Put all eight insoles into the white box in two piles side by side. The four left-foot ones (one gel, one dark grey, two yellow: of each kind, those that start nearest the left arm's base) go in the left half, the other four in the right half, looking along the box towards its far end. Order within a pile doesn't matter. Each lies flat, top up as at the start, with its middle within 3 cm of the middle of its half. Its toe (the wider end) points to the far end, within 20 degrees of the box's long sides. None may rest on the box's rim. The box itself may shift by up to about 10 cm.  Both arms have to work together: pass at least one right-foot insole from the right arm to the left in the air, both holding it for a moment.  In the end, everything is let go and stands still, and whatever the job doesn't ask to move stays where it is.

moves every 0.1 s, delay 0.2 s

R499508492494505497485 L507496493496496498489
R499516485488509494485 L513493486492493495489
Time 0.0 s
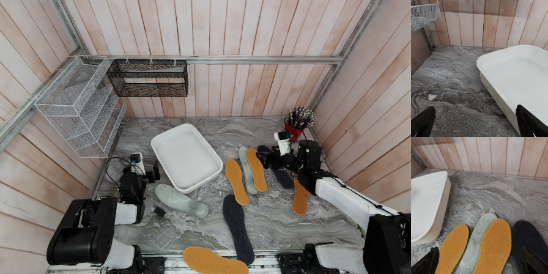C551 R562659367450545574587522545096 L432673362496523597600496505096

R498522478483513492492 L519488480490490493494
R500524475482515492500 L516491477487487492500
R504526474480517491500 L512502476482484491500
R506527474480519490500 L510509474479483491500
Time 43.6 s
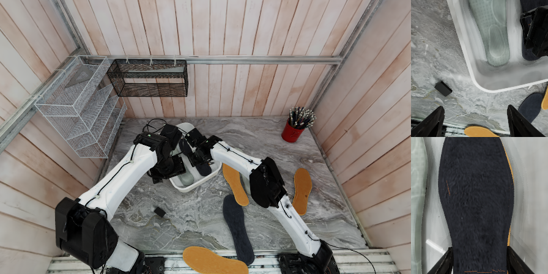C551 R487695380479590539586498551061 L466662337505599514594491534075

R504495505
R503495505
R503495505
R503495504
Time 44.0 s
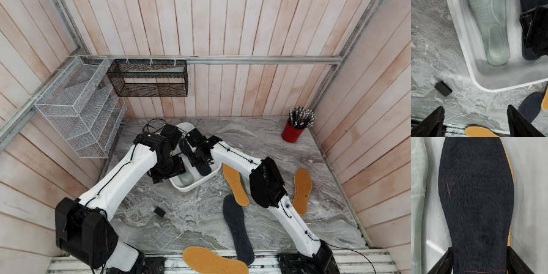C551 R487695380478590538586499551061 L466662337505599514594491534075

R503495504
R502495503
R502495502
R501495501
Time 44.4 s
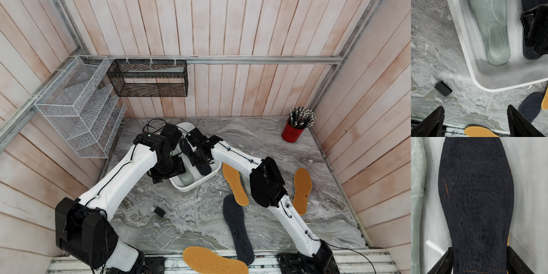C551 R488695381478590538586499551061 L466662337505599514594491534075

R500495501
R500495501
R500495501
R500495501
R500495501
R500496501
R499496500
R499496500
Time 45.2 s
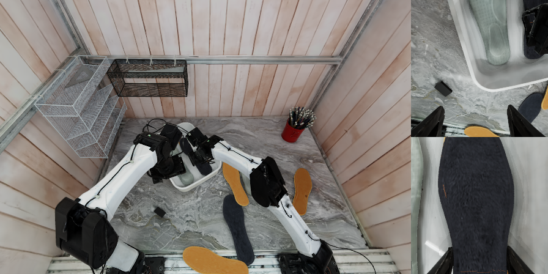C551 R488695381479590539586498550061 L466662337505599514594491534075

R499496500
R498496500
R497497500
R496497500
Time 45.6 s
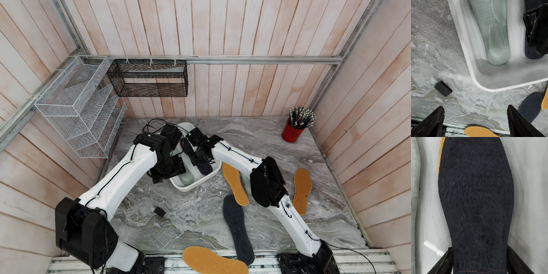C551 R489695381480590539587498550061 L466662337505599514594491534075

R496497500
R496497500500500502514
R496497500500500501512
R496497500500500501511
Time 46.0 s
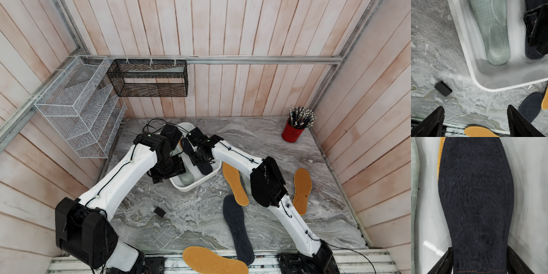C551 R489695381480590539587498550061 L466662337505599514594491534075

R496497500
R496499500
R497502499
R499487498
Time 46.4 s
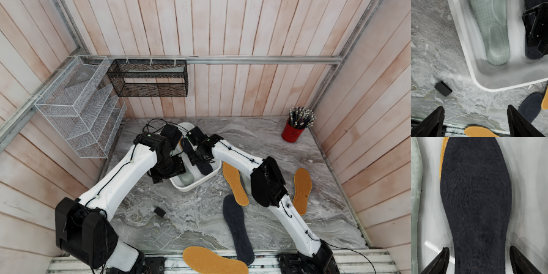C551 R489694381480590539587498550072 L466662337505599514594491534075

R501473497501499501500
R506460496502499502500
R510453494502500502500
R512449494503499503500
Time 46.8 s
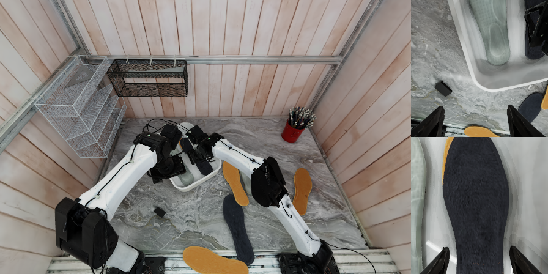C551 R489689381479589540587498549072 L466662337505599514594491534075

R512466494
R519475494500501500500
R526482494498502498500
R531481493498503498500
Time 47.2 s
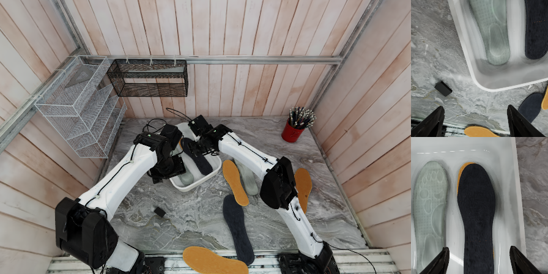C551 R491671381474585545587500549072 L466662337505599514594491534075

R525484495499503498500
R530488494499505498500
R535494492498507498500
R544500491496510497500
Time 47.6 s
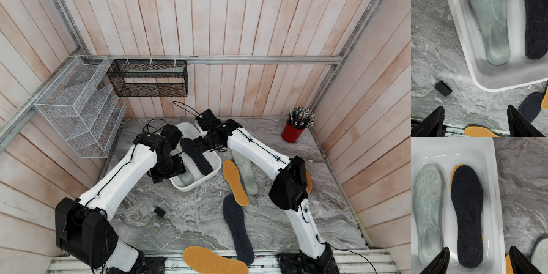C551 R498663380476585546589501546072 L466662337505599514594491534075

R536500497498509498500
R536499497499510499500
R538502492499510499500
R544504489499512498500
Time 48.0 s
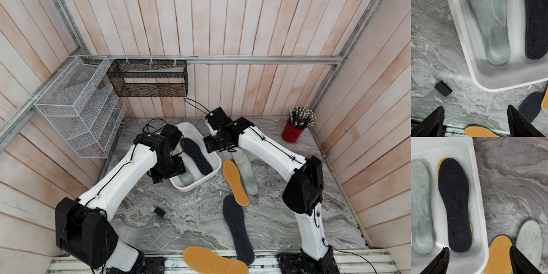C551 R510661377481587545593501538072 L466662337505599514594491534075

R534502494500510499500
R534501495501510499500 L512500505
R535504492501510499500 L524499510500501501500
R542508487500512498500 L535499515501502502500
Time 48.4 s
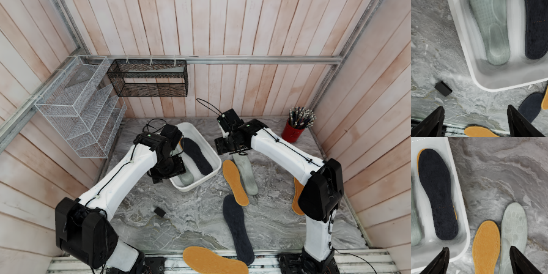C551 R522661373486588545596501529072 L466662337505599513594491534075

R534506491500510499500 L528500511
R532505491501510499500 L525501509501500503500
R533508488501510499500 L526501508501499504500
R540513483500511498500 L533502510502500504500
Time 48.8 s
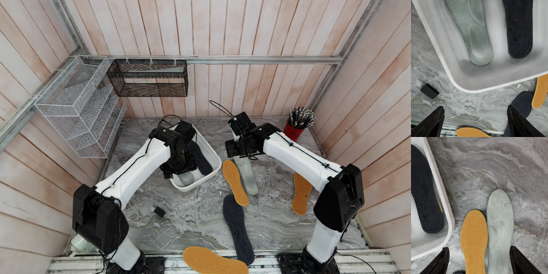C551 R533661369491589545598501519072 L477662341505599513595491530075

R533511488500509498500 L526503506501500503500
R533510490501510499500 L524504504501499503500
R533512488501510499500 L525504504502499504500
R540516483500511498500 L533505505502500504500
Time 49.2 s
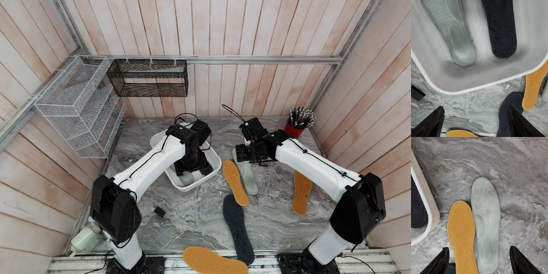C551 R543662363495589546600500510072 L487662344504599514596492528075

R532513488500509498500 L527506502502500503500
R532512490500509498500 L525507501501499503500
R535515490500509498500 L525507501502499504500
R542519486499511498500 L534508503503500503500
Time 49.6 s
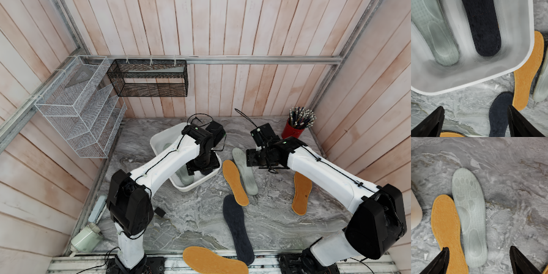C551 R554664358499589546600500500072 L497664344503599515596494526075

R534516489500509498500 L526508500502500503500
R533514490500508498500 L524511499501500504500
R534515491500508498500 L525512500502499504500
R542518488499509498500 L531514501503500504500
